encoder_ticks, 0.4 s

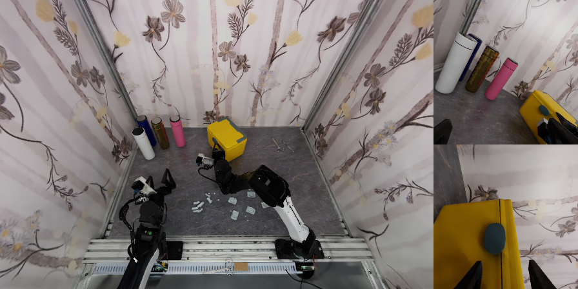R joints 47 135 75 63 40 -89, 472 55 134, 99 13 3, -3 -5 100, 50. L joints -5 18 1 22 -13 -32, 260 312 203, 99 11 10, 4 -85 53, 101. Camera -131 62 897, 63 -1 -77, -1 -100 1
2588,3578,2902,2763,2504,1033,50,1991,2247,2054,2301,1899,1681,101

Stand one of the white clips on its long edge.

2579,3611,2953,2719,2485,1019,50,1991,2247,2054,2301,1899,1681,101
